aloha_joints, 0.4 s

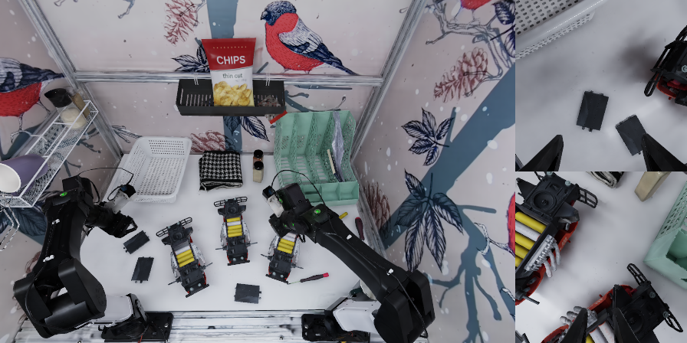R joints 33 76 62 -42 3 -8, 289 -124 170, 48 28 -83, 63 -77 9, 21. L joints 28 80 69 -66 20 55, 272 379 159, 33 -21 -92, -49 -87 2, 70. Camera -117 -41 903, 64 -2 -77, 1 -100 3
[0.491, 1.402, 1.197, -1.149, 0.345, 0.957, 0.80, 0.574, 1.323, 1.077, -0.730, 0.057, -0.143, 0.25]

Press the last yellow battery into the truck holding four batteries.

[0.491, 1.402, 1.197, -1.149, 0.345, 0.957, 0.80, 0.252, 1.276, 0.987, -0.590, 0.274, 0.131, 0.35]
